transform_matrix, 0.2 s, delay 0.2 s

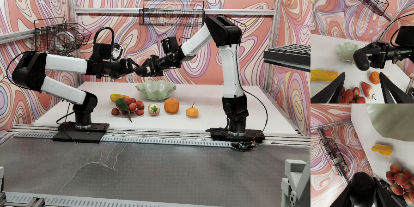R 316 107 179, 29 87 -40, -40 -27 -88, 41. L 239 149 203, 82 -53 -21, -41 -81 41, 75. Camera -1072 -108 503, 94 10 -33, 11 -99 0
right matrix: 0.870 -0.397 0.292 0.316 -0.414 -0.267 0.870 0.107 -0.268 -0.878 -0.397 0.179; gripper: 0.041
left matrix: 0.391 -0.415 0.821 0.239 0.249 -0.812 -0.528 0.149 0.886 0.411 -0.214 0.203; gripper: 0.075

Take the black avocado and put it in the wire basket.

right matrix: 0.870 -0.398 0.292 0.316 -0.414 -0.267 0.870 0.107 -0.268 -0.878 -0.397 0.179; gripper: 0.000
left matrix: 0.394 -0.413 0.821 0.260 0.245 -0.814 -0.527 0.135 0.886 0.409 -0.220 0.197
